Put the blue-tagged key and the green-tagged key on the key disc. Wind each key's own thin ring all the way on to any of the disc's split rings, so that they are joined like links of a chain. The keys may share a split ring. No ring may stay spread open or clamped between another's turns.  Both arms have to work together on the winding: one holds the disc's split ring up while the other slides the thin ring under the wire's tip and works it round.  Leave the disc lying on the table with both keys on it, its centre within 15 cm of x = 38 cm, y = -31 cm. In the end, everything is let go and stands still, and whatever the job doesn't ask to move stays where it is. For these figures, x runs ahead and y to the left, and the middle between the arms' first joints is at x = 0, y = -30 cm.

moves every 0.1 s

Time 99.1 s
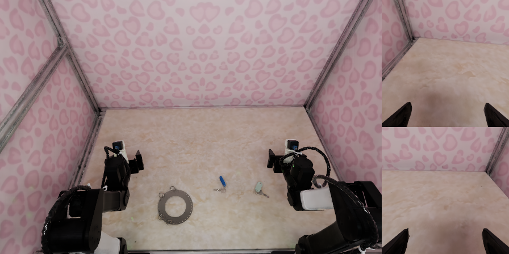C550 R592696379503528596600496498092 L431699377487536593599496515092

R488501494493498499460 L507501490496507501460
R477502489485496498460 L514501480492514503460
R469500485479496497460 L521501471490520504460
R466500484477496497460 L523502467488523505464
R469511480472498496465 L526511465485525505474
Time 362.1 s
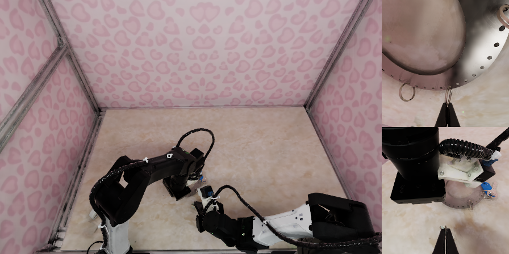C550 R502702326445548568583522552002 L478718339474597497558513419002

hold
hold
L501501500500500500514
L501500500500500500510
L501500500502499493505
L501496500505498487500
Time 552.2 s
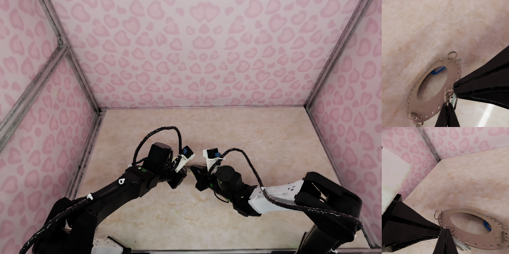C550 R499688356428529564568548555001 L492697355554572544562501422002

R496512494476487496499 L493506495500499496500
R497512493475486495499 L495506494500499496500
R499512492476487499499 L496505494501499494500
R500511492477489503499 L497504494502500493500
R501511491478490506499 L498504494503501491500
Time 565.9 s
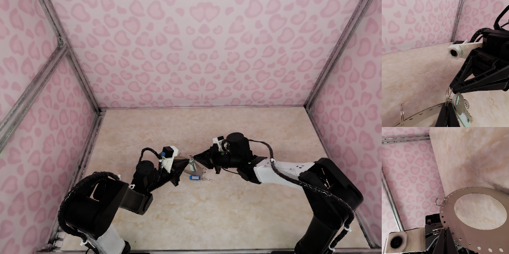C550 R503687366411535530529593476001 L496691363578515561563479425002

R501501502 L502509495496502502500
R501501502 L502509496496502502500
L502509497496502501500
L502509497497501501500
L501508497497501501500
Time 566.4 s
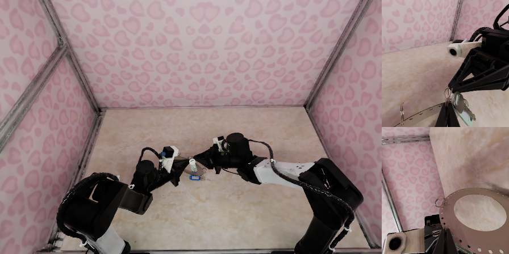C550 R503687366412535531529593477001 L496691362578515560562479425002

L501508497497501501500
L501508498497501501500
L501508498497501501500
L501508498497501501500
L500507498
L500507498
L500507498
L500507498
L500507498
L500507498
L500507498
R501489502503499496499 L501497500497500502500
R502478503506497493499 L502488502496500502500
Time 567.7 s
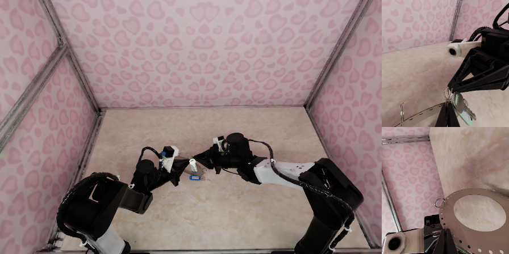C550 R503687366412537531531592477001 L496691363579517559562478424002

R503476504510496487499 L503487504496500502500
R503475505514496484499 L504487505
R503474505518495483499 L506486507500499500500
R504475505520495482499 L506485508
R503475505521494482499 L507481509503499499500
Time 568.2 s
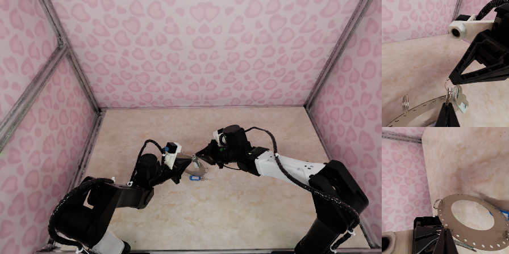C550 R505685368421552533552585491001 L498692363579525556561473426002

R502473505522494482499 L507479510503499498500
R501472506522494483499 L507478511504498498500
R501471506522493483499 L507477511504498498500
R501470506522493484499 L507475512505498497500
R501470506523493485499 L507474513505498497500
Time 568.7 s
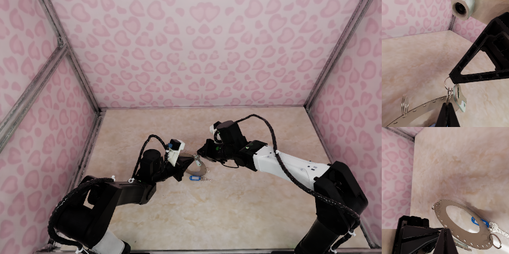C550 R506682370433563539571569512001 L500692365579529554561471426002

R501472505518495490499 L505474512506497497500
R501471506519495490499 L505474513506497496500
R500469506519494490499 L505472514507497496500
R499469507517495493499 L504472514508497496500
R498469506513497497499 L503472513508497496500
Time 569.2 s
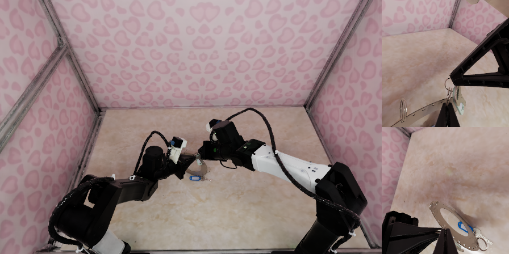C550 R507682370441567545580553527001 L501691366579531552561469427002

R498471505509498501499 L502473511509497496500
R498471504507499503499 L501473510509497495500
R497471504506500504499 L501473510509497495500
R497471504506500504499 L501473510509497495500
R497472504506500505499 L501474510509497496500
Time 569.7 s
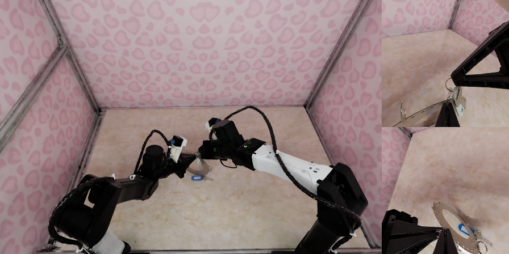C550 R507679371441566547581551530001 L502690367580530553560469427002

R497478503505500504499 L500477508508497496500
R497485502503500504499 L500484505506498498500
R496492502502499503499 L498490503504498499500
R496497501 L498494502503498499500
R497498500 L499496501
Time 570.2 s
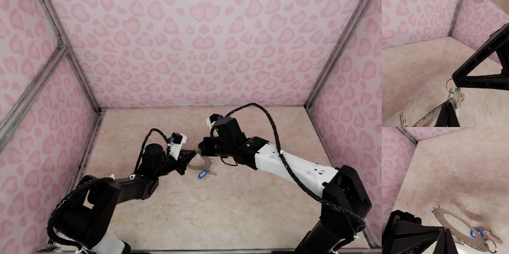C550 R507674372440563550580551532001 L502685369579525556561472426002

R497500500 L499498500
R498501499
R499502498
R499502498 L500500498
R499503498 L500501498
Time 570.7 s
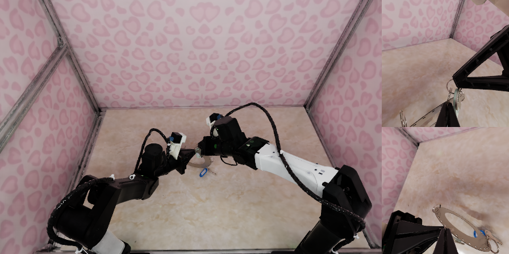C550 R507674372439562550579552532001 L502685369578524557562472427002

R500503498 L500501498
R500503499 L500501498
R500503499
R500503499
R500503499
R500503499
R501503499
R501503499
R500503499
R501503500
R501503500
R501503500
R501503499
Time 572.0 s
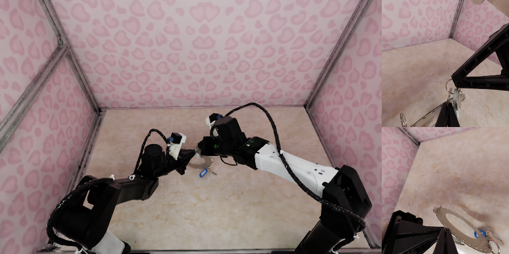C550 R506674372439562550579552532001 L502685369579523557562473426002

R500503499 L501500500499500500514
R501503500 L500501500499500500511
L500500500499500501506
hold
hold
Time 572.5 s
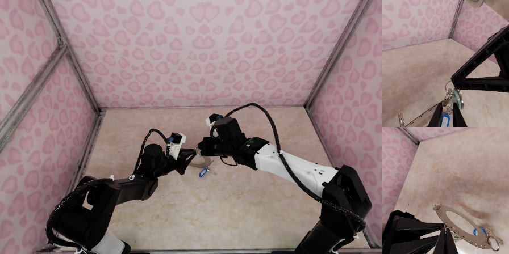C550 R506674371439562549579552532001 L502685369579523557562472426014

hold
L497501500
L493500498
L486497493
L479496488
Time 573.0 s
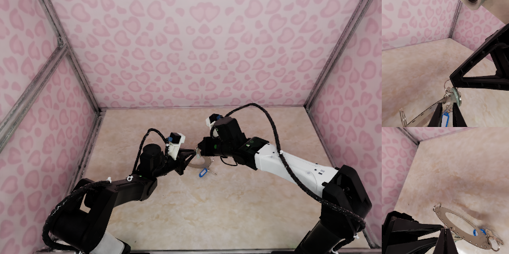C550 R506674371439562549579552532001 L500683367579523557561472426014

L469502481497502504526
L465508476493504509526
L475512480493504509514
L475518476490505511500
L473525473487506513500
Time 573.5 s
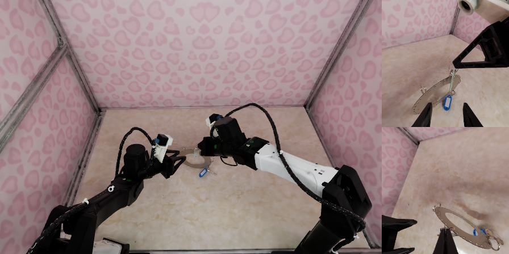C550 R506674371439562549579552532001 L488681361578530555562474426039

L475522478488505511500
L474518476489506511500
L473515474488508512500
L478511480491506509500
L476509476491507510500
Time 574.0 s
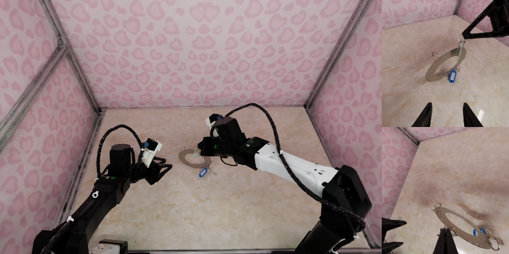C550 R506674371439562549579552532001 L476685355574546549564474428039

L474512471489508511500
L477510476490507509500
L476508473490507509500
L475510468489509510500
L479508474491507507500
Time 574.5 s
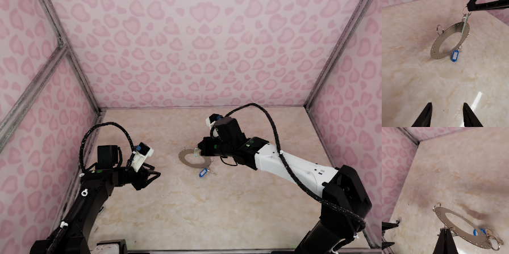C550 R506674371439562549579552532001 L465686348569560541565475428039

L479508473490508507500
L481510473489508507500
L479509474489507507500
L487507479492506505500
L489508480492505505500
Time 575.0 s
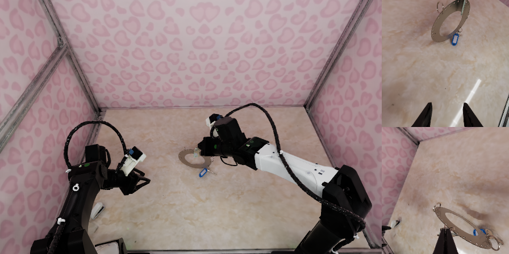C550 R506674371439562549579552532001 L457688341566568533563475426039

L489508483492505504500
L487506486492503504500
L489505487493503504500
L491505487493503503500
L492504488494503503500
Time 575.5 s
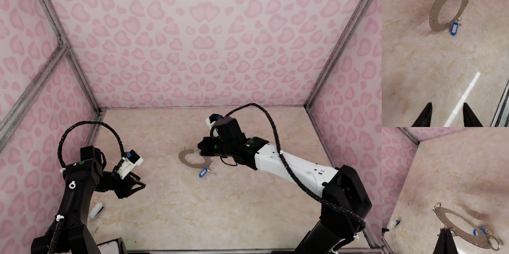C550 R506674371439562549579552532001 L453689338563572529562475426039

L491504489494503502500
L492504489494502502500
L494504490494502501500
L497503491494502501500
L498502494495502500500
